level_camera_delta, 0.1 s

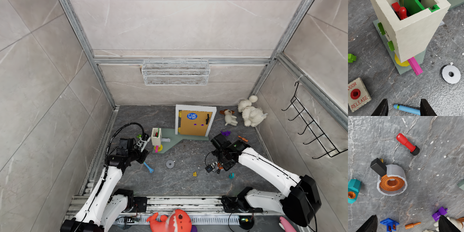R 277 785 329, 10 96 26, -54 -17 83, 72. L -160 750 368, 37 74 57, 83 1 -56, 36. Camera 901, 0 77 64, 100 0 0

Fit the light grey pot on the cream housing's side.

R506516491493490488501 L488497518501508499501
